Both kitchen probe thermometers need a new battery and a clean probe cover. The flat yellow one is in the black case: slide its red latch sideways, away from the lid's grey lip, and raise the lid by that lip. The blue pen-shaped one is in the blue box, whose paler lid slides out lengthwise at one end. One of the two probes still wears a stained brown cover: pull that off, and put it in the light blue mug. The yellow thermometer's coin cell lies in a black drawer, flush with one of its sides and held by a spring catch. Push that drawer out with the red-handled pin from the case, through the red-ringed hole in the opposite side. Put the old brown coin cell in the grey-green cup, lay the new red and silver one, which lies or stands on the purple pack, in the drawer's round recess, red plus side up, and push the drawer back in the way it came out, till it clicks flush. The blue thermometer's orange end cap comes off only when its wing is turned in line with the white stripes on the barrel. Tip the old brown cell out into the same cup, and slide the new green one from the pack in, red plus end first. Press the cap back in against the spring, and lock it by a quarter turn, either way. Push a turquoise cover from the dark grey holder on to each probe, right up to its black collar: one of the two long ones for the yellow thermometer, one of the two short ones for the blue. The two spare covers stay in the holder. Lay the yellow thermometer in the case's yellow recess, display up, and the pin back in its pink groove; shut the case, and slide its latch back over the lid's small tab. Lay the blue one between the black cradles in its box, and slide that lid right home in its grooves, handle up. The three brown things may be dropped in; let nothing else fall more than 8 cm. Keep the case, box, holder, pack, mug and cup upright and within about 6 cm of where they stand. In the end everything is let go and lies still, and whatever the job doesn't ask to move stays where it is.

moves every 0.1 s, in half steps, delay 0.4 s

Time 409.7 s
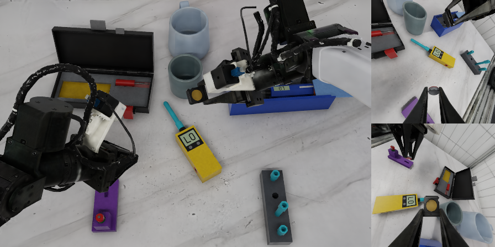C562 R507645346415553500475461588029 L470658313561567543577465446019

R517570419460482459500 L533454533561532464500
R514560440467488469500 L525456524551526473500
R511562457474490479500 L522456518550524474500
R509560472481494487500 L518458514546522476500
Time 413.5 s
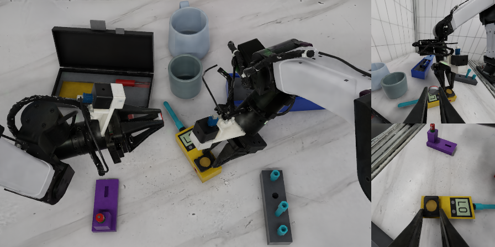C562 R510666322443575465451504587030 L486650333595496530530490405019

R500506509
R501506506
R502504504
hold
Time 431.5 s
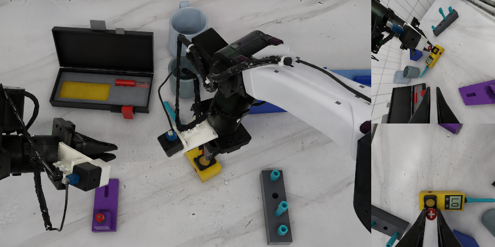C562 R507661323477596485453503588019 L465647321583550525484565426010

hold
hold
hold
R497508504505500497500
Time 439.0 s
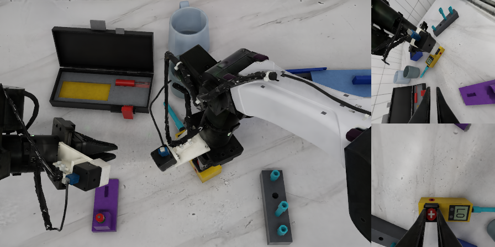C562 R505666320481597488451501587019 L465647321583550526484565426010

R498500501503500501509
hold
R499496503
R501496502
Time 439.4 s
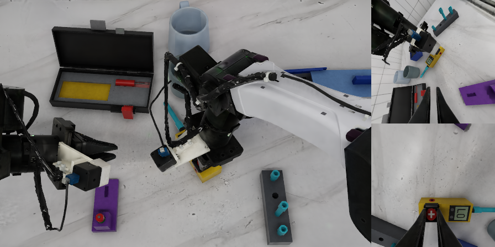C562 R505666320481597488452501588021 L465647321583550526484565426010

R503496501
R503496501
R502496499
R502496499
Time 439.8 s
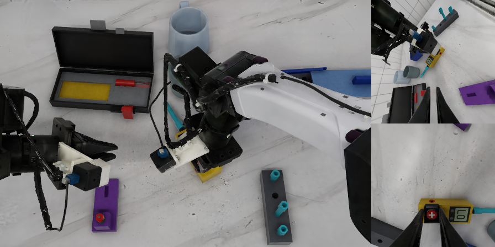C562 R505667320480597489452500588028 L465647321583550526484565426010

R502480499498498501500
R501466497495498504500
R504456500488498517500 L501500502
R505448506482498531500 L500498504
R509456509477498540512 L519506507502498499500
R509468509473498546512 L539514508
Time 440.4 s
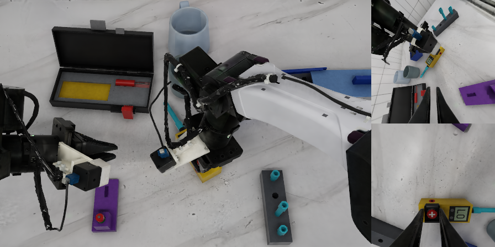C562 R505666320480597489452500588028 L465647321583550526484565426010

R505478502472496549515 L557526504
R503482496471494550508 L562542499496496502500
R499492489475494536500 L538542502493492503500
R500502487476494529507 L532538507495490503500
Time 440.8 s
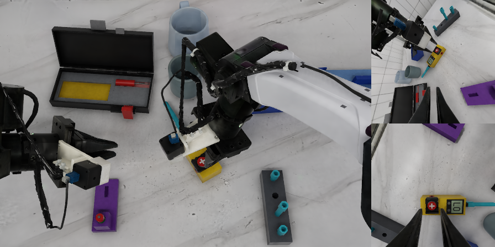C562 R506661321471594484453501588033 L465646322583550526484566426010

R500512487475496523507 L530534508495490503500
R503518488475496521500 L534538501495492503500
R506520490476498516500 L524536500493492503500
R505518493483500510500 L518534500495492504500
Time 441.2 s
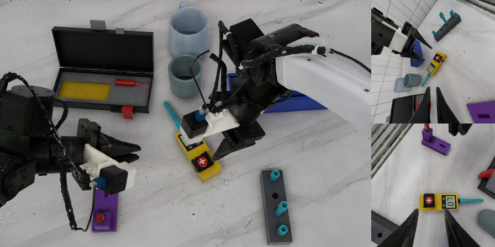C562 R508657324451584477454497589047 L475647321584548524482567428010

R502514490486500507500 L515532499495494504500
R502516490488500503500 L516536497494496505500
R503516492487500502500 L515536495493496503500
R503516492489500501500 L513534496493496503500
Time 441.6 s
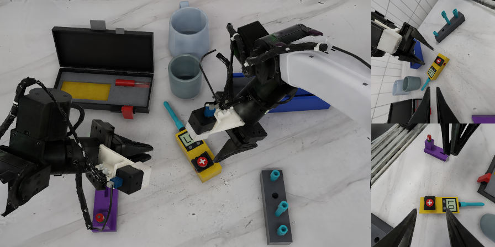C562 R508657324443577471452498588054 L480649322584548526484568428010

R504516494489500501500 L514532493495496504500
R503512496493500499500 L509532491494496505500
R504506498 L505532491494496505500
L498532492494496505500
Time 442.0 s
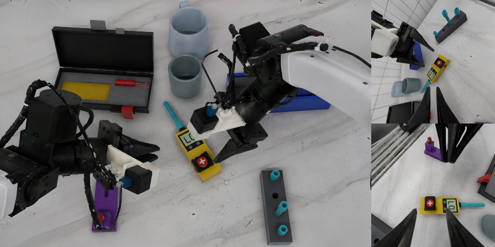C562 R508657324442576470452498588054 L483650322584548526484568428010

L497532493494496505500
L497530493492496506500
L497530493493496503500
L498530492493496503500
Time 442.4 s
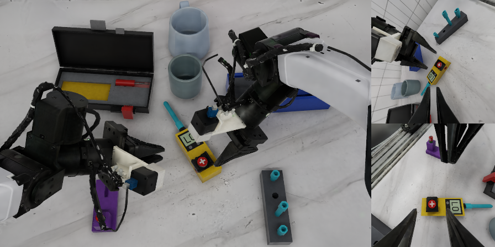C562 R509659323442574467452502588054 L485651322584548526483568429010

R499498503 L498526492493498503500
R499498503 L500512496
R499498503
R499498503
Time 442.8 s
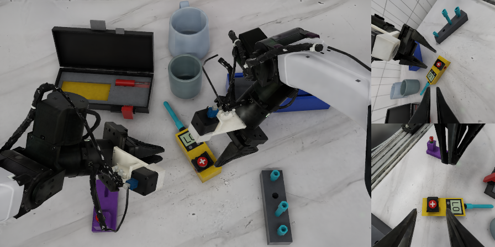C562 R509659322442574466452503588054 L485651322584548526484568428010

hold
hold
hold
R496514502
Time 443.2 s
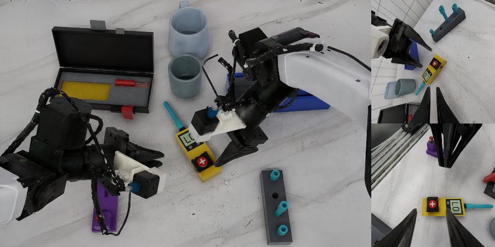C562 R509659322442574466452503588054 L484655321582550526483565426010

R495524503500498500500
R495528503
R495532503
R495528503503498501500
R496526502
R499530498502498499495
R500534496499498498495
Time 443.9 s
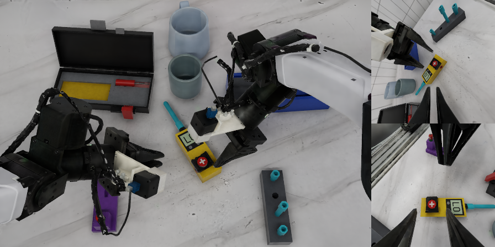C562 R509661323442574466452503588054 L484655321582551526483565426010

R502534495499498498494
R502530495
R501522493
R502518495
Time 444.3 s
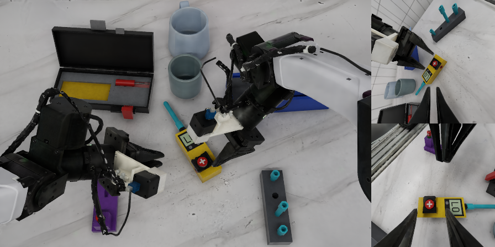C562 R508663324442574466452502588051 L484655321582551526483565426010

R502516495
R501514493
R501514493499498498495
R502512495499498498495
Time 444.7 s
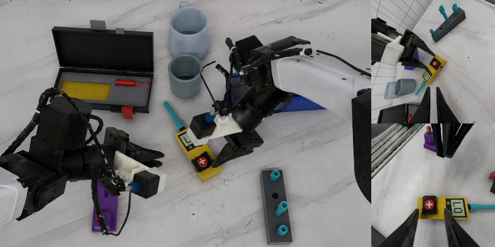C562 R508665324442574466452503588047 L484655321582551526483565426010

R501508497502498499490
R501506497502498499490
R499502498502498499490
R498500501502498499490
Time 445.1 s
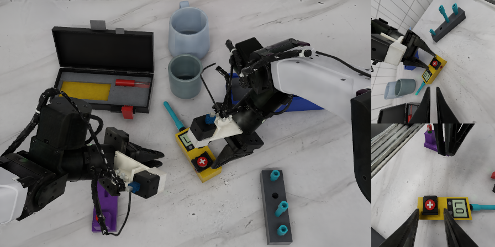C562 R508666323442574466452503588043 L484655321582551526483565426010

R500498500500500500490
R500498500500500500490
R500498500500500500495
R500498500500500500495
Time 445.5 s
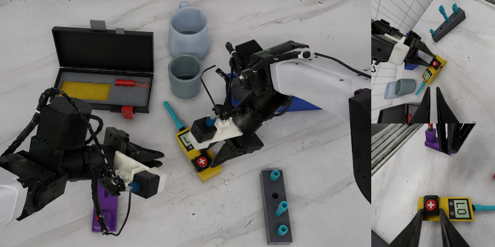C562 R508667323442574466452503587030 L484655321582551526483565426010

R500498500500500500495
R500498500500500500505
hold
hold
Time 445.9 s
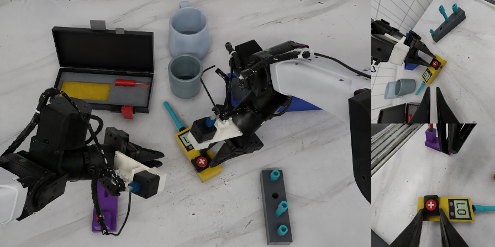C562 R508667323442574465451503587029 L484655321582551526483565426010

R508488503
R513476505
R531476514 L501498502
R544478523500502500500 L500498504502498499500
R559484530499506498500 L520504508504498498500
R563492530497506499500 L537512513505496497500
R556498524 L553520519505496497500
R550504521496502500500 L555530527504492498500
